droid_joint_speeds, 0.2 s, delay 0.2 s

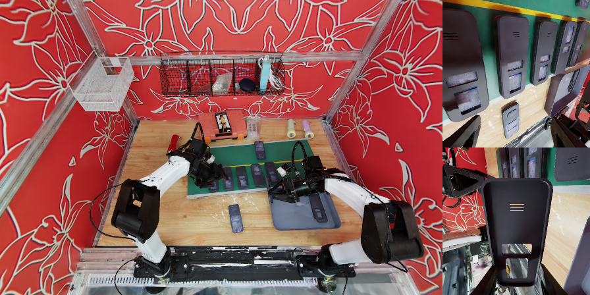R joints 8 85 47 -44 -62 12, 232 -126 126, -3 89 -45, -2 -45 -89, 46. L joints -21 99 68 -43 33 -31, 306 88 99, 3 -61 -80, 8 -79 61, 76. Camera -99 63 864, 61 2 -79, 0 -100 -2

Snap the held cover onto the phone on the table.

[0.21, 0.48, -0.63, 1.97, -0.14, 1.41, 0.99, 0.05, -0.06, -0.52, 1.03, 0.66, -0.45, 0.18]
